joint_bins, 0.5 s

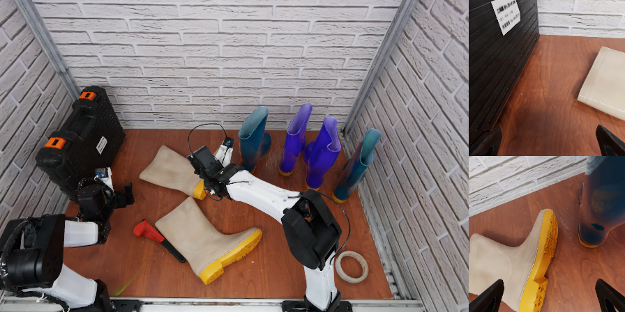R joints 46 110 87 -27 34 52, 415 -14 165, 76 -2 -65, -22 -95 -24, 94. L joints 8 90 22 43 1 0, 382 356 83, 90 12 -43, 13 -99 0, 94. Camera -114 -58 892, 62 -1 -78, 0 -100 1

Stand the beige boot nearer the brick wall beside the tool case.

122 187 222 70 116 157 255 128 128 128 128 128 128 255
